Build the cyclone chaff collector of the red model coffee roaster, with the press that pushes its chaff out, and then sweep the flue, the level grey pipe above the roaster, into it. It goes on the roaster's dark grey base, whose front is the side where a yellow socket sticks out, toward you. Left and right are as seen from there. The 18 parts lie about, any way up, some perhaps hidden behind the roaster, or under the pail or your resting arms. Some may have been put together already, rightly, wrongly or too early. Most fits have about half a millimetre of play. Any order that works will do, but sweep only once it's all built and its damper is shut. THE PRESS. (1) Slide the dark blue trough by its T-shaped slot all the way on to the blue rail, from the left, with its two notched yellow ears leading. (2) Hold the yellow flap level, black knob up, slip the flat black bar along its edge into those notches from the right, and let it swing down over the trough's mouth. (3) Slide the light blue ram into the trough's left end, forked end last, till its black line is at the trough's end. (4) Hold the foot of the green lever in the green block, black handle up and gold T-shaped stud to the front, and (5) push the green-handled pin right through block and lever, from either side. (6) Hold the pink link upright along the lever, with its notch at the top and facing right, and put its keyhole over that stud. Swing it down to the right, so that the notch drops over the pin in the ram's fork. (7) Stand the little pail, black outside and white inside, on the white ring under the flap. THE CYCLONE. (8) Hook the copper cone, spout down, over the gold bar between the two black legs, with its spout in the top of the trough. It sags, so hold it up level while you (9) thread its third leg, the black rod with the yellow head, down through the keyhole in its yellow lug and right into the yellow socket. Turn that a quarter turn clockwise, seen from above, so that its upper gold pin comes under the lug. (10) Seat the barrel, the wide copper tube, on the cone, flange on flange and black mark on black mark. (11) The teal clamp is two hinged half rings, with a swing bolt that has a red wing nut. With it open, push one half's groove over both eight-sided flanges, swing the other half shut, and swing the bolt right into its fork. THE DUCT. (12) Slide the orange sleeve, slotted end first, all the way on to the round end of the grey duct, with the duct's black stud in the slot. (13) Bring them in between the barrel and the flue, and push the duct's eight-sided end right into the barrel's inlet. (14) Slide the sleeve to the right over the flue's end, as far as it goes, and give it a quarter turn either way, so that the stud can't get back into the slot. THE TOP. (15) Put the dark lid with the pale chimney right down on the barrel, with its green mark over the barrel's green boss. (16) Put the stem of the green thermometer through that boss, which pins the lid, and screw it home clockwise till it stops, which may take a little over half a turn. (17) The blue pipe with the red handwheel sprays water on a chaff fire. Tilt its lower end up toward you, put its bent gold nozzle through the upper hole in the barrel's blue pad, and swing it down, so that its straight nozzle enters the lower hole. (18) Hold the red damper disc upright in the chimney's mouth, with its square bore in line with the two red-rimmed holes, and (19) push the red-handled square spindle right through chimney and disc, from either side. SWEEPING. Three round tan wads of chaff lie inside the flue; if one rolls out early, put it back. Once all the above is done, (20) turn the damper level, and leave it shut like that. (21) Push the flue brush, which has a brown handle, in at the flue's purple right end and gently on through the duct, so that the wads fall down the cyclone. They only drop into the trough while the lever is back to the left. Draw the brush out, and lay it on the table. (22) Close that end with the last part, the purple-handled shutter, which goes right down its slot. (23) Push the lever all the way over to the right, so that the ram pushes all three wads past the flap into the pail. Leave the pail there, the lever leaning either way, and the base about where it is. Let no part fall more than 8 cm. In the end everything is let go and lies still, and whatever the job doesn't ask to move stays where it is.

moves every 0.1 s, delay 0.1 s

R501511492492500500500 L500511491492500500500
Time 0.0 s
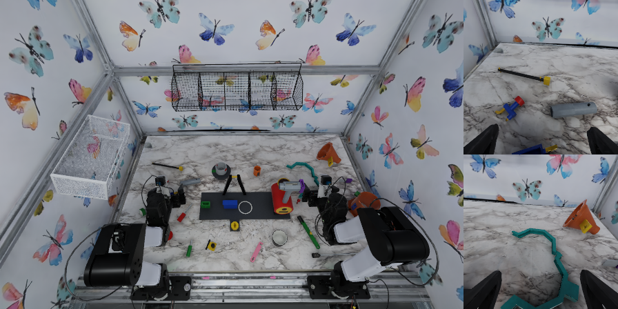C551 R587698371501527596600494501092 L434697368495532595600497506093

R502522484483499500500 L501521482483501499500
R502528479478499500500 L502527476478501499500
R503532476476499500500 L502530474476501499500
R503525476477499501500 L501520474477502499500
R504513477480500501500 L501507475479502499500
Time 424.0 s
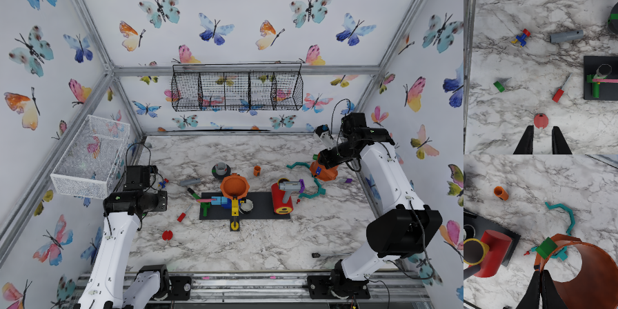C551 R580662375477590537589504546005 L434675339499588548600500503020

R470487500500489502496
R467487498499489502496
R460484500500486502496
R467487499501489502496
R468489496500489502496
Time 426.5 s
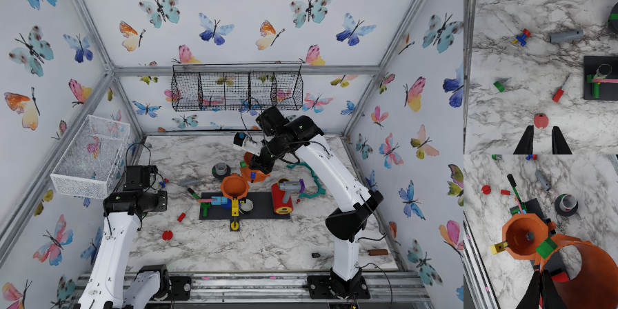C551 R512650356455588514534502594005 L434675339499588548600500503020

R469498477501488503496
R472498480501489503496
R476498484501491503496
R480498486501492503496
R485497491501494503496
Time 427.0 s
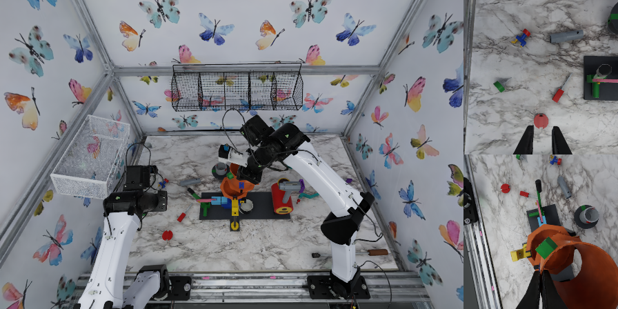C551 R503651347454588508523503597005 L434675339499588548600500503020

R487497493501495504496
R487497495501495504496
R487497495501495504496
R489499497501496504496
R490500499502497504496
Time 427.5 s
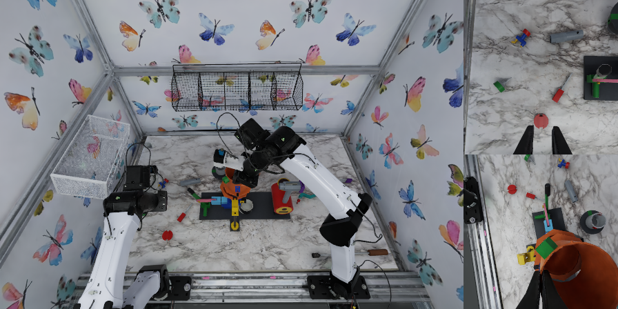C551 R500651344453588507518502598005 L434675339499588548600500503020

R493503501501497503496
R496502499501498503496
R497500499501498503496
R498498498501498504496
R499494499502498504496
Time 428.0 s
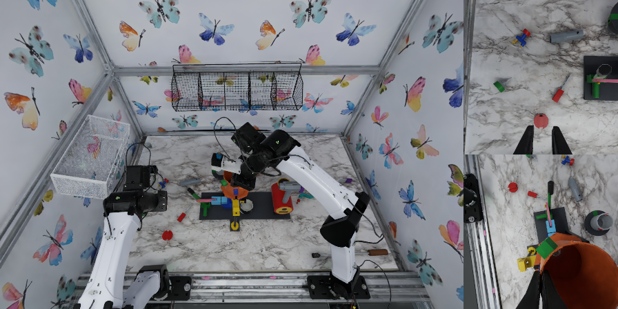C551 R499656344453588505517504598005 L434675339499588548600500503020

R501493498502499503496
R501493499502499502496
R502493499
R502493499
R502493499
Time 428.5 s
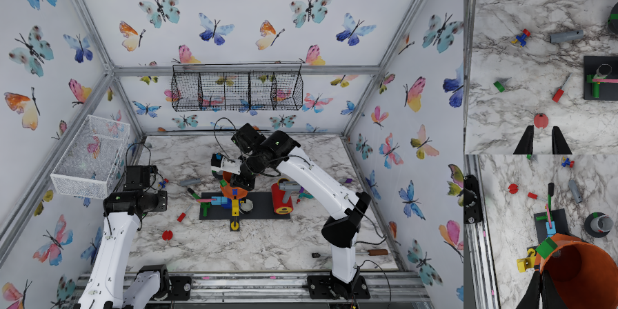C551 R498656344452588505517503599005 L434675339499588548600500503020

R501493499
R501493500
R500495500
R499497500
R499498500
